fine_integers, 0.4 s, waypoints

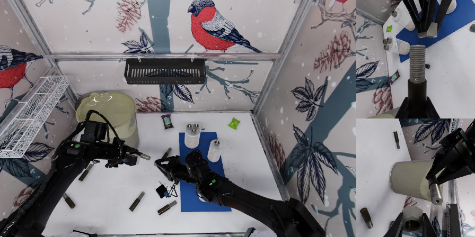R 263 40 231, 43 86 -28, 21 20 96, 26. L 305 144 248, 33 -67 -66, -74 25 -62, 21. Camera -83 -33 894, 67 0 -75, 0 -100 0
26319,4038,23117,6438,22561,17380,2576,30499,14413,24788,14116,-24394,12637,2121

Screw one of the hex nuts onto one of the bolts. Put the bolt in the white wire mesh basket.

26195,4534,25617,5743,21713,18197,0,30717,14361,24670,14172,-24373,12687,0
